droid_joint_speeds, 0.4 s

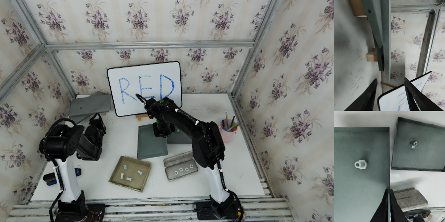R joints 37 120 106 -76 7 31, 327 -71 114, 9 -7 -99, 11 -99 8, 2. L joints -6 120 35 80 -15 -91, 469 309 94, 98 18 -8, 7 1 100, 50. Camera -146 -66 863, 65 -2 -76, -2 -100 0

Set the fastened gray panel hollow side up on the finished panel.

[-0.01, -0.17, -0.21, -0.06, 0.12, 0.70, 1.00, 0.00, 0.00, 0.00, 0.00, 0.00, 0.00, 0.45]
